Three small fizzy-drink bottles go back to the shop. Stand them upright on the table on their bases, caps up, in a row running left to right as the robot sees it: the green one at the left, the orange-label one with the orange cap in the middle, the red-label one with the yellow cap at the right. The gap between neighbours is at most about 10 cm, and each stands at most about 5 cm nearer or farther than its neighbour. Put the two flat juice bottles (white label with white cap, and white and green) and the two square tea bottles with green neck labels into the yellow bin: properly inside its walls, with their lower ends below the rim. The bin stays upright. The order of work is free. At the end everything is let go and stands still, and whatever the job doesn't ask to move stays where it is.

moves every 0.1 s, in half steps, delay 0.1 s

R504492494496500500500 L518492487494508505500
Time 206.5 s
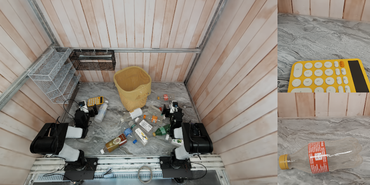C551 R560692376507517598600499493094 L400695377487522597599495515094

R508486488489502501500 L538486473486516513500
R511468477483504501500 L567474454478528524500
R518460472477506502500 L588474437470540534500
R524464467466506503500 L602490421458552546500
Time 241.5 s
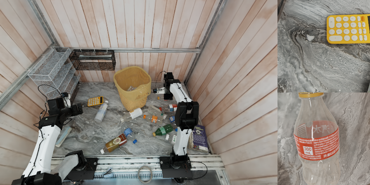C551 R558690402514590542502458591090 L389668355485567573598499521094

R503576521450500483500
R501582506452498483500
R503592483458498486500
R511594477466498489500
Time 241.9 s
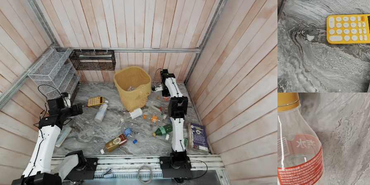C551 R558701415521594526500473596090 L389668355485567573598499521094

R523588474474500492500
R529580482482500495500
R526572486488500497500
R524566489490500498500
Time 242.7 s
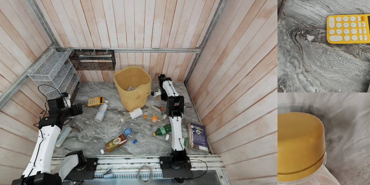C551 R559715414524595518497482598090 L389668355485567573598499521094

R516526482488502499500
R516526482488502499500
R514524483490502498495
R509516487493500499495
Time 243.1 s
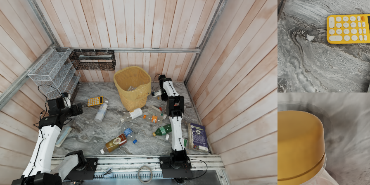C551 R560717414524596517498483599089 L389668355485567573598499521094

R504508489496500500490
R500500496498500501490
R498498496498500501490
R499498498500500500490
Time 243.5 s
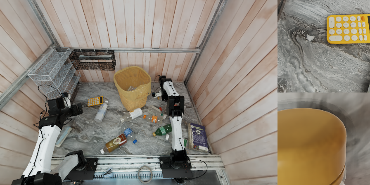C551 R561719413525596514498486599075 L389668355485567573598499521094

R499498498500500500490
R499498498500500500490
R498496501500500500490
R498496501500500500490
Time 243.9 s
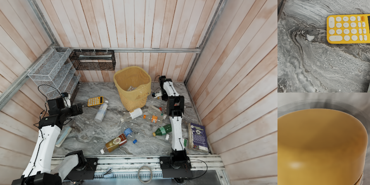C551 R561719413525596514498486599061 L389668355485567573598499521094

R498496501500500500490
R498496501500500500490
R498496501500500500495
R499496503500500500495
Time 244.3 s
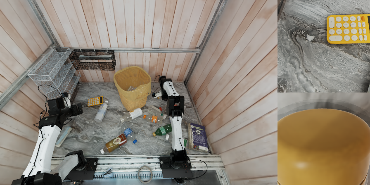C551 R561719413525596514498486599058 L389668355485567573598499521094

R500476504503500501495
R498458505503500501505
R499428503509500500500
R499404498513500500500
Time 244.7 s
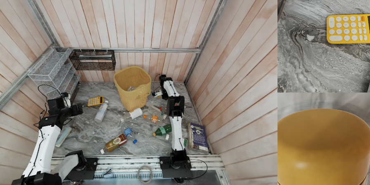C551 R561715413525596515498485599058 L389668355485567573598499521094

R499400494522500499500
R499380498535500499500
R501380506539500499500
R502394519541500498500
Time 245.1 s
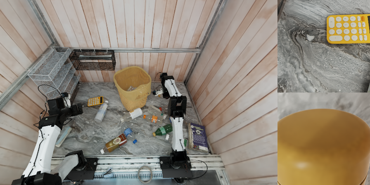C551 R561708411525596516498484599058 L389668355485567573598499521094

R501430526532500498500
R499462518522500499500
R500474515515500500500
R501472511513500500500
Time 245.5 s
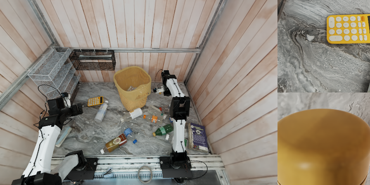C551 R562699411525593528498472596058 L389668355485567573598499521094

R499466512513500500500
R498468510513500499500
R499468507511500499500
R501474506509500500500
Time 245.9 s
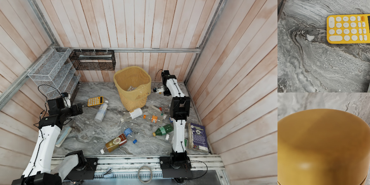C551 R562699412525592529498470595058 L389668355485567573598499521094

R500484504
hold
R499506498
R499508498
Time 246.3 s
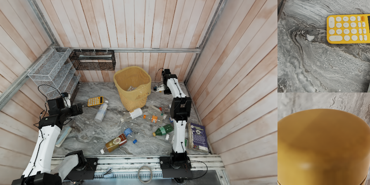C551 R562694413525591534499466594058 L389668355485567573598499521094

R499506498
R499506498
R499506498
R499506498
R499506498
R499506498
R499506498
R507500506513518500500
R515494513530536504500
R530482526555562510500
R538454544581580513500
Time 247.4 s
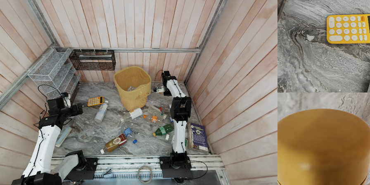C551 R563699411528590533506464593058 L389668355485567573598499521094

R544432561601592519500
R546422571613596525500
R547424573618596531500
R548426570621594537500
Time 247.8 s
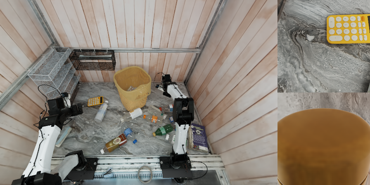C551 R568698414538579547537440571058 L389668355485567573598499521094

R548426566625590541500
R549422563629586546500
R548422560631582549500
R548424557632576551500
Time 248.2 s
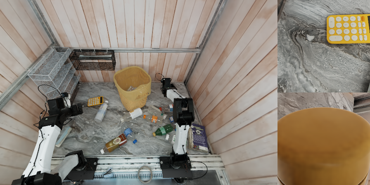C551 R574696421553557563569428507058 L389668355485567573598499521094

R545440550621566547500
R541466541606556543500
R534490530588546537500
R531498523573538530500
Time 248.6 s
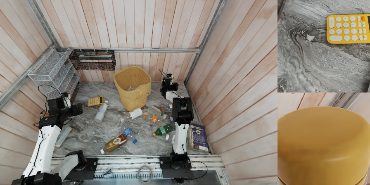C551 R579688428564534569575453454058 L389668355485567573598499521094

R528498518565532527500
R527500516563528526500
R527510516562526524500
R529522515559526523500
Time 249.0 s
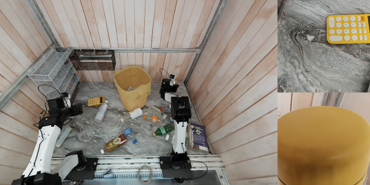C551 R581689431569524568572477435058 L389668355485567573598499521094

R526540512548522517500
R522546510537518514500
R519540507528512509500
R516534506523510507500
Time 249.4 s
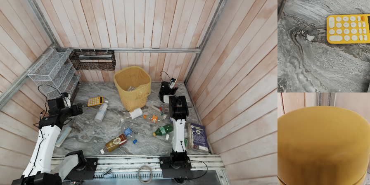C551 R582697432573519566568493427058 L389668355485567573598499521094

R515526504520508504500
R514526502517508503500
R516520501514506502500
R515514500512506503500
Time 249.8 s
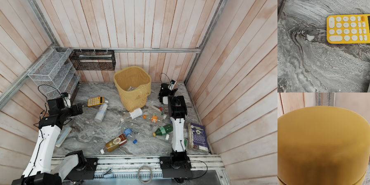C551 R583701432573517566567497426058 L389668355485567573598499521094

R515508500512506503500
R513508500510506502500
R513510499510506502500
R513510499508506503500
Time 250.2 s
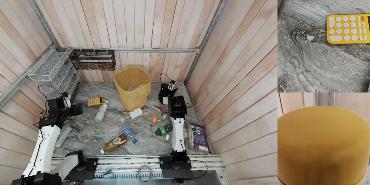C551 R583701433573516566567498426058 L389668355485567573598499521094

R513510499507506501500
R509506500504504500500
R504502500
hold
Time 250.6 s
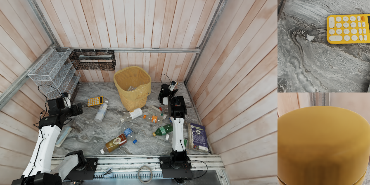C551 R584702432575514565565501424058 L389668355485567573598499521094

hold
hold
R499502503498500501522
R499502503498500501522
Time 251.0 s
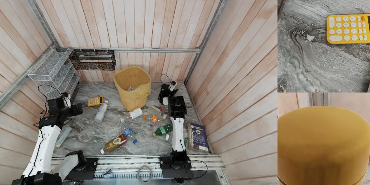C551 R585702432575514564565502424062 L389668355485567573598499521094

R499500503498500501513
hold
R498496501
R498496501
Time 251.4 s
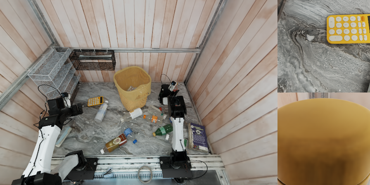C551 R585703432575515564565501424079 L389668355485567573598499521094

R482476484
R463454469
R447432447501498502500
R434404434503494503500
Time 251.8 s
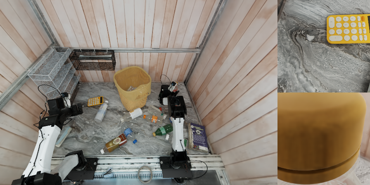C551 R584704430576517563564499423079 L389668355485567573598499521094

R435390409509486514500
R450400382507482525500
R466430355500482538509
R469456347493478547509
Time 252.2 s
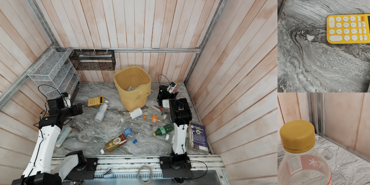C551 R576690414571521567568503427081 L389668355485567573598499521094

R469480343487480557509
R469502338480484562500
R473518332472492568500
R473532323465498571500
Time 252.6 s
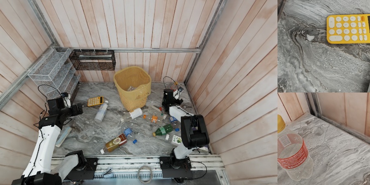C551 R573680390559539571570520431091 L389668355485567573598499521094

R479542311459510574500
R479550303454518577500
R476554297450528578500
R475546295449538579500
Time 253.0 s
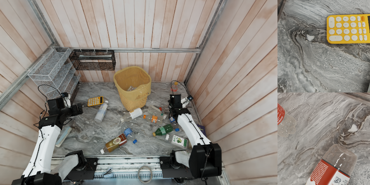C551 R573679366544565562556534425091 L389668355485567573598499521094

R474530296451552580500
R473522294453562579500
R471520300454574577500
R468518308457580573500
